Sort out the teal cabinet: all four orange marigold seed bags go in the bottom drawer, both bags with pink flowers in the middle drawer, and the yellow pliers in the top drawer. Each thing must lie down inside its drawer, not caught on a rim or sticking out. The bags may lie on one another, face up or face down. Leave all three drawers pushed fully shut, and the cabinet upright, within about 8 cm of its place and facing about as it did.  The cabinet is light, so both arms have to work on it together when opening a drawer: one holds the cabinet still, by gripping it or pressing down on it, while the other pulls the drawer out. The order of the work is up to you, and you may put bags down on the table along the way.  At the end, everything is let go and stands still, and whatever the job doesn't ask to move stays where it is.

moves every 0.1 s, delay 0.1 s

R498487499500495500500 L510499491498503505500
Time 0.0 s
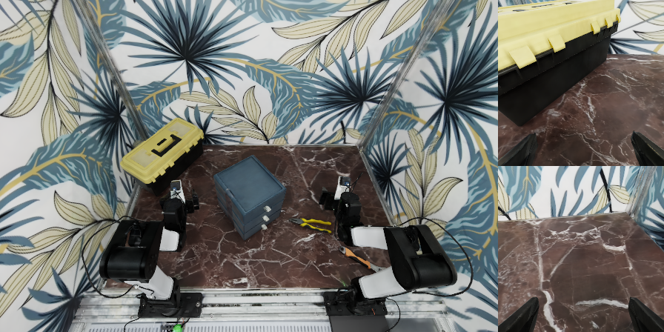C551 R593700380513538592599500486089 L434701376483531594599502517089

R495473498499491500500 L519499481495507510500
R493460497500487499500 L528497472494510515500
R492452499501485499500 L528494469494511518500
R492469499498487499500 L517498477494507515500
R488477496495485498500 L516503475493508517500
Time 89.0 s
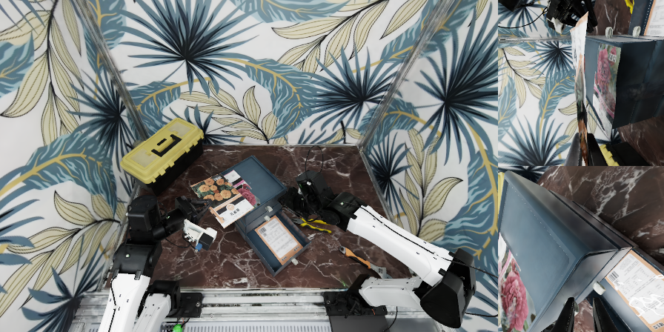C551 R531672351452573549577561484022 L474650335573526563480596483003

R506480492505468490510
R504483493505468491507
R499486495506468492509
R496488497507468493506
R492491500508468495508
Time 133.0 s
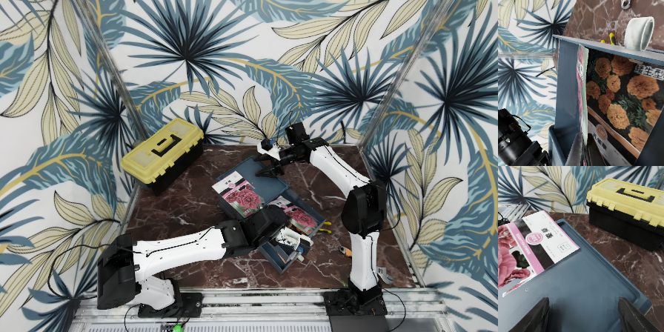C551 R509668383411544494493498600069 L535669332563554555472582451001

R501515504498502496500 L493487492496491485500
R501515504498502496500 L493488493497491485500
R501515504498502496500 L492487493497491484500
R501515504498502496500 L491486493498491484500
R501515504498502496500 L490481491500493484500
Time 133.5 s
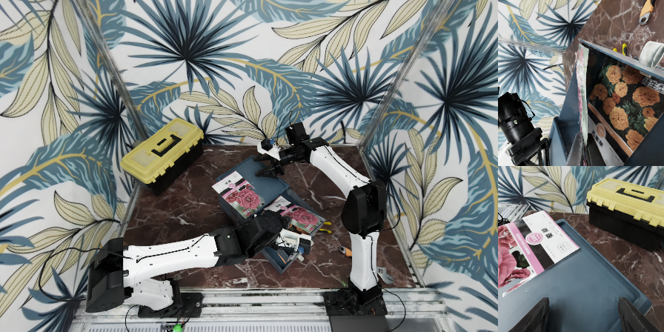C551 R509668383411544494493498600069 L534665329566545560491584446001

R501515504498502496500 L490477489503494485500
R501515503498502496500 L490469485507498488500
R501515503498502496500 L491463482509500492500
R501515504498502496500 L485466483513503500500
R501515504498502496500 L478470486517504507500
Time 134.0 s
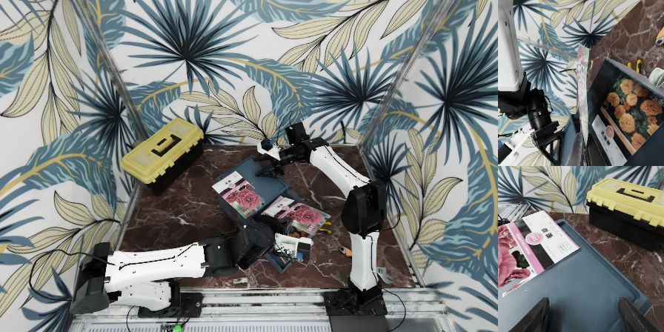C551 R509668383411544494493498600069 L533655323570532563506586449001

R501515504498502496500 L466480498518504511500
R501515504498502496500 L458490508517503513500
R501515504498502496500 L458501511514503514500
R501515504498502496500 L460517516510503515500
R501515504498502496500 L464527516507504514500
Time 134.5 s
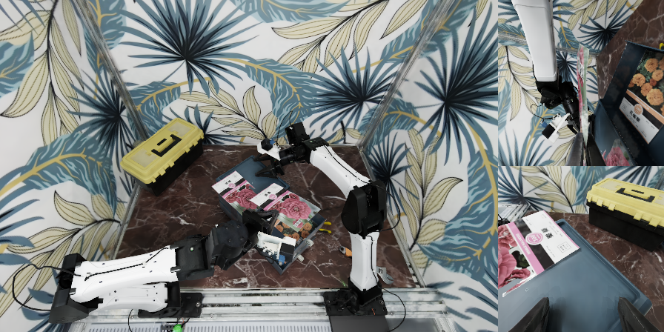C551 R509668383411544494493498600069 L520643324570521568502595468001

R501515504498502496500 L468530515505505513500
R501515503498502496500 L469528514504506511500
R501515503498502496500 L470524513504507509500
R501515504498502496500 L477522508502507508500
R501515504498502496500 L477523507502508508500
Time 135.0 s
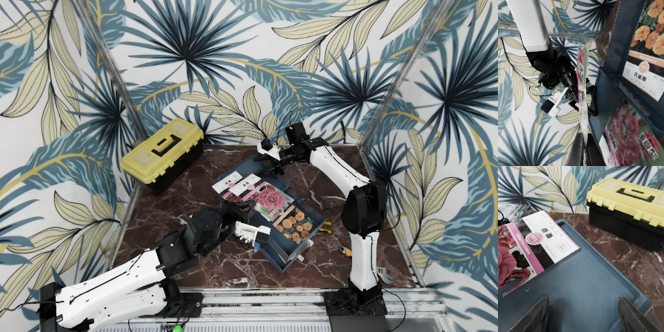C551 R509668383411544494493498600069 L504648335565523572493597475001

R501515504498502496500 L478523508502508507500
R501515503498502496500 L482523505501508507500
R501515503498502496500 L484520503501508506500
R501515504498502496500 L488518501502509505500
R501515504498502496500 L486519502501508505500
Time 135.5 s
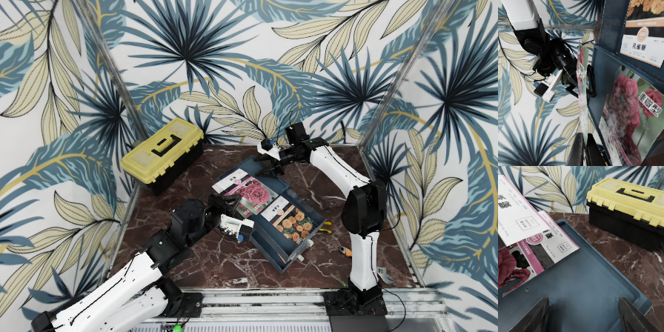C551 R509668383411544494493498600069 L494651341565524572489597478001

R501515503498502496500 L490517500501507504500
R501515503498502496500 L495513498501507503500
R501515504498502496500 L496513497501507503500
R501515504498502496500 L494513498501506502500
R501515504498502496500 L494512499501505502500
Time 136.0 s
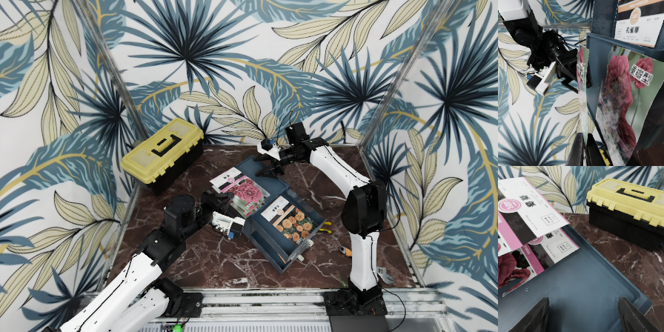C551 R509668383411544494493498600069 L489654344565525571485597480001

R501515504498502496500 L496512498501505502500
R501515503498502496500 L497511498501505502500
R501515503498502496500 L496512498500505502500
R501515504498502496500 L497512498500504502500
R501515504498502496500 L499512496500504502500
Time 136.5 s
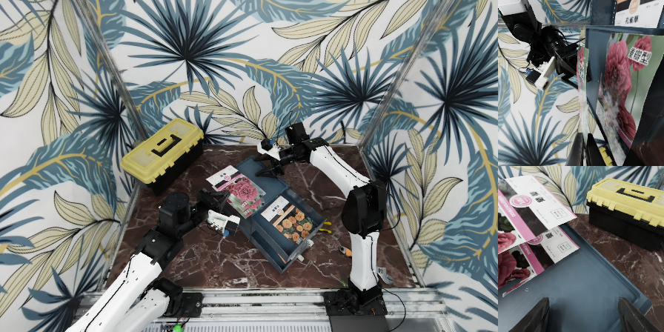C551 R509668383411544494493498600069 L486654346566524571484597482001

R501515503498502496500 L502512495499504501500
R501515503498502496500 L501512495499504501500
R501515503498502496500 L501512496499503501500
R501515504498502496500 L501512496499503501500
R501515504498502496500 L501510496498502502500
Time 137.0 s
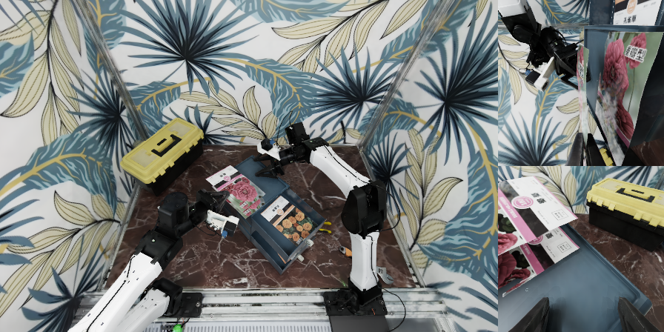C551 R509668383411544494493498600069 L486656346567524570483597482001

R501515504498502496500 L501504497
R501515503498502496500
R501515504498502496500
R501515504498502496500
R501515503498502496500
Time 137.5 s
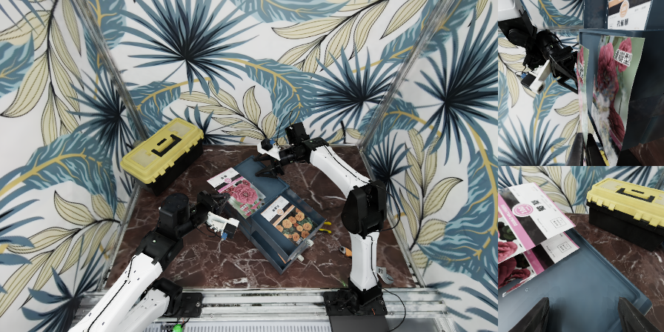C551 R509668383411544494493498600069 L486657345568525569482597482001

R501515504498502496500
R501515504498502496500
R501515503498502496500
R501515504498502496500
R501515504498502496500
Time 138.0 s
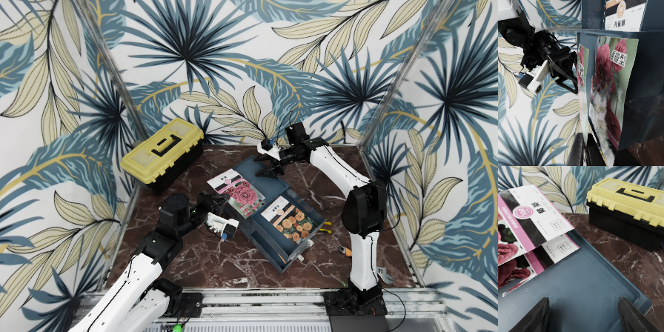C551 R509668383411544494493498600069 L486658345568526569482596481001

R501515503498502496500 L499498501
R501515504498502496500 L499498501
R501515504498502496500 L499503500
R501515504498502496500 L499507498
R501515504498502496500 L498512498
R501515504498502496500 L498516497
R501515504498502496500 L499510499501500499523
R501515504498502496500 L500502501502500499523
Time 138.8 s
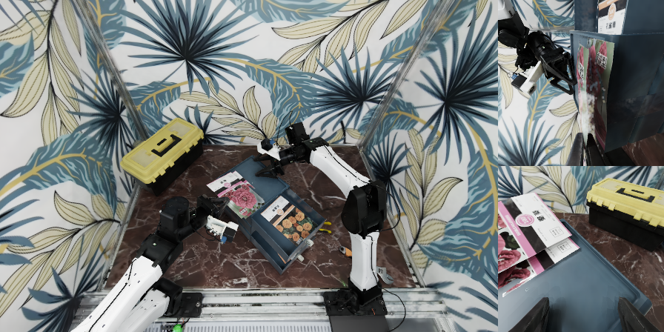C551 R509668383411544494493498600069 L485662344567528568481596480004

R501515503498502496500 L498501500503500498528
R501515504498502496500 L496505498503500499513
R501515504498502496500 L492507493502501499511
R501515504498502496500 L490505490501501499505
R501515504498502496500 L486500485
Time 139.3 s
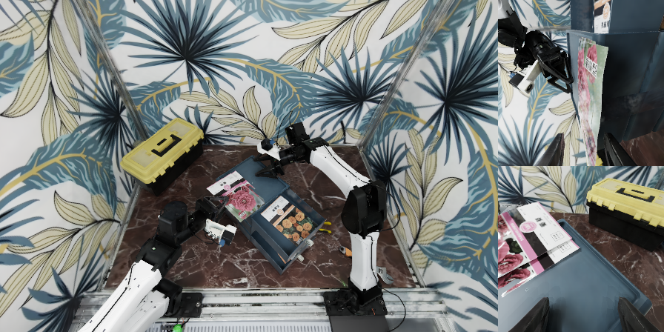C551 R509668383411544494493498600069 L483663343567526569482597482037

R501515503498502496500 L484501480
R501515503498502496500 L490503477495504502505
R501515504498502496500 L498504475491506504505
R501515504498502496500 L515507475484509507508
R501515504498502496500 L526503475482511509506
